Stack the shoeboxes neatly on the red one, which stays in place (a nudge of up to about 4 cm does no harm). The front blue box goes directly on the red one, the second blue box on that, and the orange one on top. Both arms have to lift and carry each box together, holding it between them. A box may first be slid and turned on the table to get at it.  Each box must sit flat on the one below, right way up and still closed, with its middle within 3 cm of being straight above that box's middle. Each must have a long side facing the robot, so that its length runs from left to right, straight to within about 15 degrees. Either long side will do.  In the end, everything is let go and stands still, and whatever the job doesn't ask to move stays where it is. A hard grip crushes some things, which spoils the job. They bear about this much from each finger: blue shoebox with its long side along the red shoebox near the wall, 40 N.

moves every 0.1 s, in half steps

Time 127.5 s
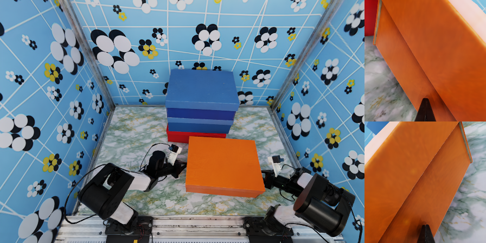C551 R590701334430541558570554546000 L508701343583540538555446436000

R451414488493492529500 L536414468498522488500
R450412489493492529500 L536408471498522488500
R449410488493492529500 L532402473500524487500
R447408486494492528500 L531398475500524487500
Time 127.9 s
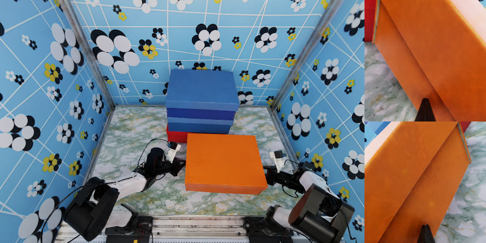C551 R589692335429541558570553548000 L506693343583541539556446437000

R447406486494492528500 L531398475500524487500
R449402488494492528500 L530396470501526486500
R449398488496492527500 L529394469500528484500
R447392489496492527500 L527388467500528484500
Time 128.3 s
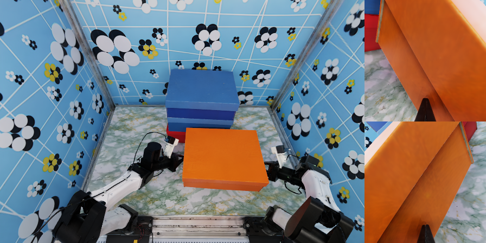C551 R586681335429541557569554548000 L504684344581542540558446439000

R447390489497492525500 L528382464500530484500
R447382489500490526500 L527374460502530483500
R444376489502490524500 L525368458500532482500
R440366487503488523500 L521358457501530479500
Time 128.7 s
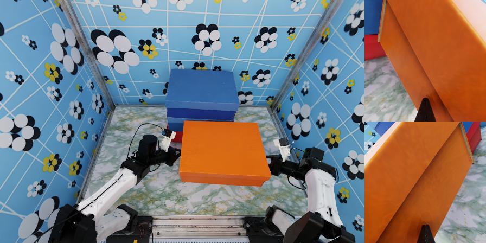C551 R584670336428540557569554548000 L502673345581542542559445441000

R437356487505488525500 L520350458499530477500
R436350485505490525500 L519344454498528473500
R438350484505490525500 L518340452499528470500
R436350482506490526500 L517340448497528468500
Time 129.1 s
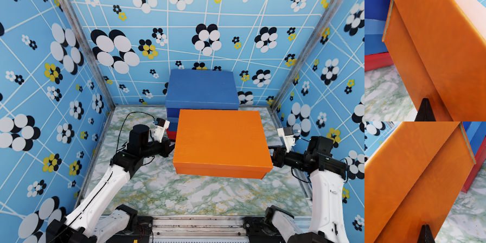C551 R579651337427537558567555550000 L497656347580539546560444443000

R438348484505492525500 L517336445496530467500
R438350484505492525500 L517336442496532467500
R439348483506494523500 L517336439495534465500
R439346483506494523500 L517340439493536467500
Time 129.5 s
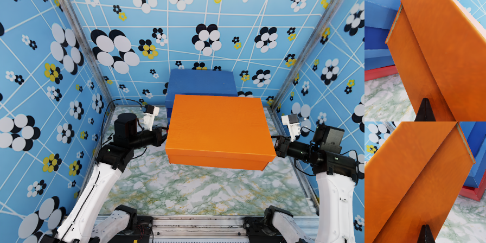C551 R573631337426532560564561547000 L491632348580530552558439446000

R440346484506494521500 L519348438492538468500
R438342481508488522500 L517352445494538471500
R438342481509484521500 L518354449498536476500
R449382479512484518500 L528394446498540478500
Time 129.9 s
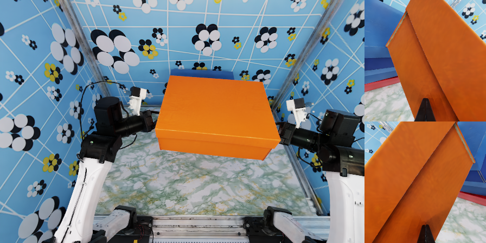C551 R567612338425528560561566545000 L485610350580521557555436447000

R461420478511486514500 L540438441496542483500
R470452476512486511500 L547478438491544486500
R468454474516484507500 L550486441491542489500
R467452473519482505500 L547482444494542489500
